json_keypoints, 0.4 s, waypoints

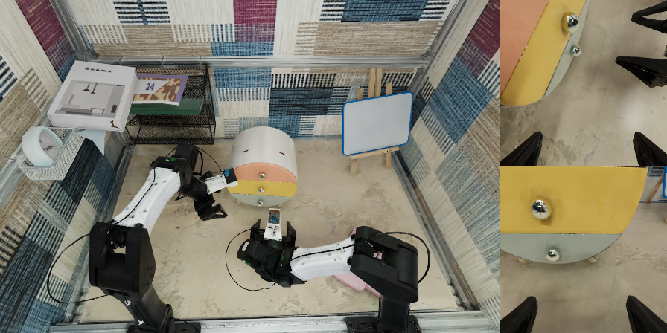R 294 -15 88, 94 -14 -32, -14 -99 2, 89. L 338 151 156, 10 -56 -82, -97 -24 4, 88. Camera -117 74 885, 63 -2 -77, -3 -100 0
{"right": {"points": [181.1, 1.3, 126.3, 301.1, 38.7, 86.8, 286.2, -68.9, 89.3]}, "left": {"points": [325.3, 217.8, 254.4, 285.1, 137.8, 157.8, 390.4, 163.8, 153.5]}}

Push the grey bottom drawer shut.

{"done": true}
